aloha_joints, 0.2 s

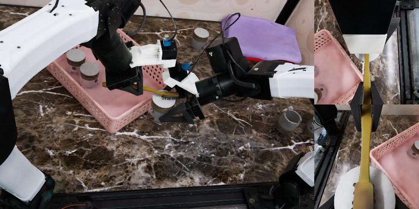R joints 42 81 45 -10 -39 -33, 195 11 140, -1 83 -55, 100 1 0, 55. L joints -34 77 73 -66 25 50, 195 82 207, 1 -53 -85, -100 -1 -1, 10. Camera -251 195 703, 61 -23 -76, -13 -97 19
[-0.601, 1.341, 1.279, -1.156, 0.440, 0.878, 0.11, 0.728, 1.410, 0.792, -0.181, -0.676, -0.573, 0.62]

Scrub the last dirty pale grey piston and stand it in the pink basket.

[-0.600, 1.337, 1.279, -1.151, 0.447, 0.881, 0.00, 0.728, 1.410, 0.788, -0.183, -0.677, -0.581, 0.16]
